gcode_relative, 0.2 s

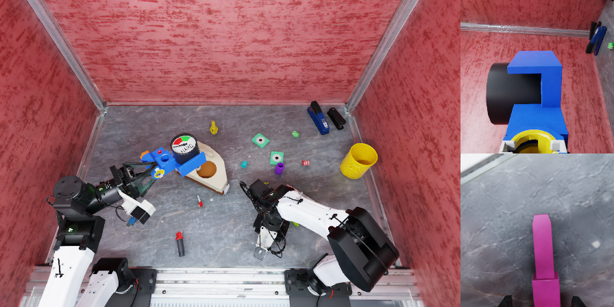R 140 -157 29, -17 6 -98, 43 90 -2, 36. L 230 163 331, 53 -85 1, -5 -4 -100, 36. Camera -83 -38 924, 52 1 -85, 1 -100 -1

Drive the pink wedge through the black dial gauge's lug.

T1 G91 G1 X-0.8 Y-0.1 Z-3.7 A0.0 B0.0 C0.0 S34.5
T2 G91 G1 X0.0 Y0.0 Z0.0 A0.0 B0.0 C0.0 S0.0
